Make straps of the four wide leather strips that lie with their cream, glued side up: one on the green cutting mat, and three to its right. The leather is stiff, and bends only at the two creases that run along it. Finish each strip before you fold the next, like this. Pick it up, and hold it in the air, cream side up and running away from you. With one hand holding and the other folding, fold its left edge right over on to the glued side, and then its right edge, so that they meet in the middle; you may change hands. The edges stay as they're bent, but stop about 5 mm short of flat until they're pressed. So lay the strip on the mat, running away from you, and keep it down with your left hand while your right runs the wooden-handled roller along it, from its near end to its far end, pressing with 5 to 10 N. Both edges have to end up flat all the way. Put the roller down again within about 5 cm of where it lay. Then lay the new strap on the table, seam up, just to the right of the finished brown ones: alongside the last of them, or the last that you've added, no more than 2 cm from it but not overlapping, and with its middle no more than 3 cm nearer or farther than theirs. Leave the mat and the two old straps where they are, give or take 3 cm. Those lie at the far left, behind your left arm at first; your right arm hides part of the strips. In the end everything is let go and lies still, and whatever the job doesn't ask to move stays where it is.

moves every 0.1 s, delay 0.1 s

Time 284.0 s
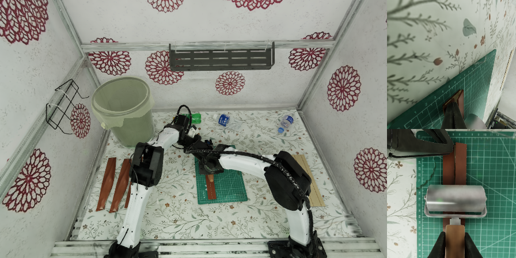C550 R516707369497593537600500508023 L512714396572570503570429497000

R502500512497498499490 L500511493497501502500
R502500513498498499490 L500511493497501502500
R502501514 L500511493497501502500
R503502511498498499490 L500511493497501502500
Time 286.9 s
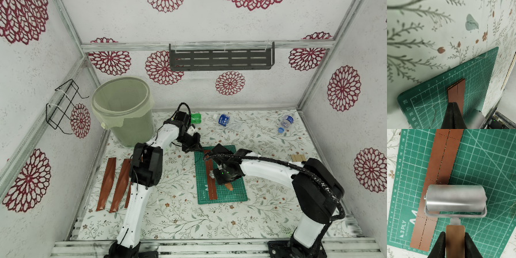C550 R531706351486596523591504540023 L509710395567574500574433501000

R483460496522472520490 L507495503502502496500
R484461495521472521490 L505497502501501497500
R484462495521472521490 L503499501
R484463495521472521490
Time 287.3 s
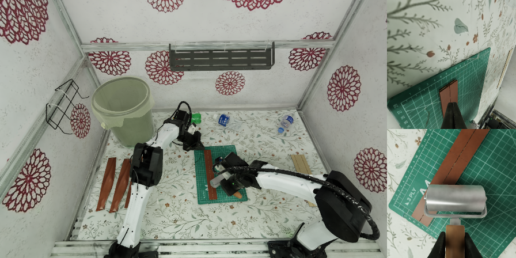C550 R533705343472594522579509561023 L511709396569572500572431500000

R483464494521472521490
R483465493521471522490
R483466492521471522490
R483467491520471522490
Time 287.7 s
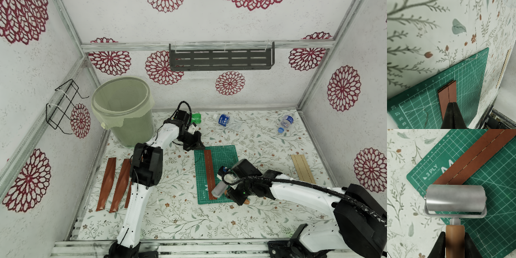C550 R535706334458589516560514579023 L511709396570571500571430500000

R482467490520470522490
R481468489520470522490 L495495495502499506500
R482470488520469523490 L491489490503498511500
R483472487520469523490 L489482481505496518500
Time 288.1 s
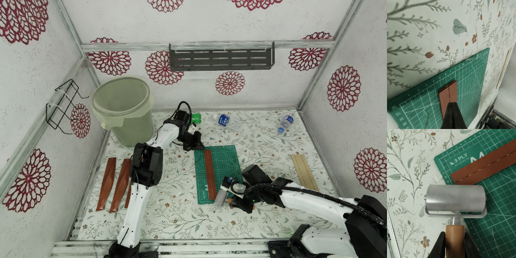C550 R537706326446584508536515592023 L511710395569573500573431500000

R484473486519469523490 L489467476508494523500
R484476483519470522490 L494459472511493526500
R484479480518470522490 L497461471512492527500
R485488482516478520490 L500475469510491529500
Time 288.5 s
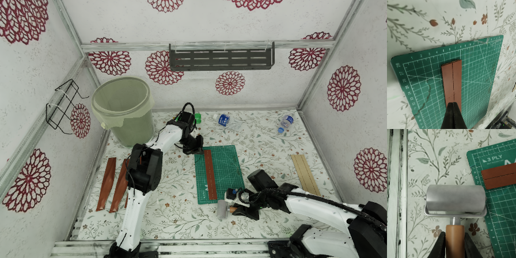C550 R538708317437578496509513599023 L510705386553585505585447498000

R485496486514485518490 L500487469509489530500
R483496496513491516490 L499495471508488529500
R479490506513494515490 L497496473507488527500
R481490507510496512490 L494492481507488523500
